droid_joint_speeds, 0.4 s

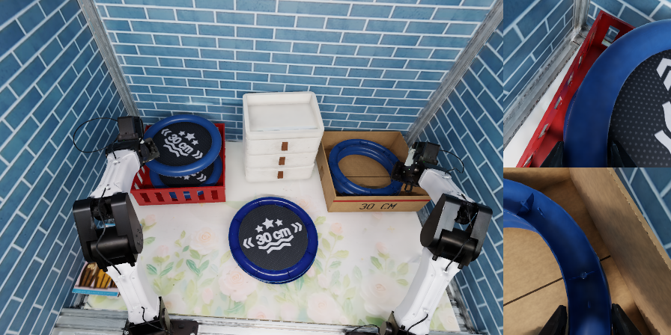R joints -17 130 103 -23 3 1, 559 -485 84, 58 -21 -78, -34 -94 0, 36. L joints 16 112 94 -31 -3 -18, 510 455 180, 62 22 -75, 50 -85 16, 36. Camera -76 72 885, 62 1 -79, 5 -100 3

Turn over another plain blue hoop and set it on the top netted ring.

[0.00, 0.00, 0.15, -0.16, 0.00, -0.01, 0.73, 0.00, -0.01, -0.02, 0.02, 0.00, 0.00, 1.00]
